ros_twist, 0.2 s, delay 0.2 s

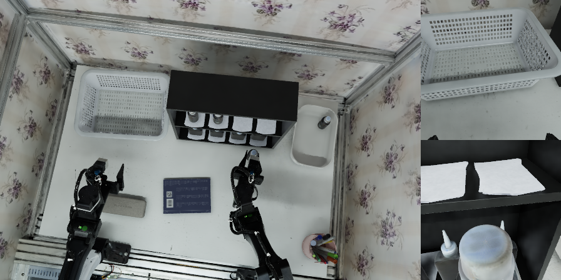R 428 -169 183, 98 -5 -19, -6 -100 -1, 34. L 297 301 195, 91 0 -42, 0 -100 0, 74. Camera 157 -62 1481, 22 4 -97, 20 -98 1

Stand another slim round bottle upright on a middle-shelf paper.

right_twist: {linear: {x: -0.003, y: 0.058, z: 0.121}, angular: {x: -0.01, y: 0.02, z: 0.16}}
right_gripper: {position: 0.030}
left_twist: {linear: {x: 0.000, y: 0.000, z: 0.000}, angular: {x: 0.00, y: 0.00, z: 0.00}}
left_gripper: {position: 0.074}
